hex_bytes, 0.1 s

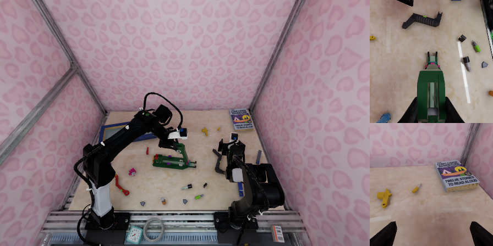R 256 777 501, 17 28 94, 99 -4 -16, 95. L -59 687 422, 53 84 -9, -10 -4 -99, 32. Camera 884, -1 77 64, 100 2 0

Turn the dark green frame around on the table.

800800800800800800000800800800800800800FFF
